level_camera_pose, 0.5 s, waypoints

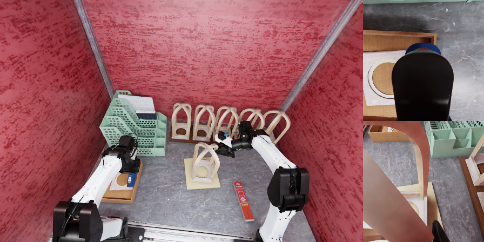R 205 688 449, -83 56 8, 10 -1 100, 21. L -230 757 367, 1 97 24, 100 0 -1, 24. Camera 872, 2 72 69, 100 -3 0
R551672362417556508510499600021 L442689342501597524600500499024

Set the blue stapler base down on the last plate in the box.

R551673362417556508510500600000 L425692340500597526600500500000
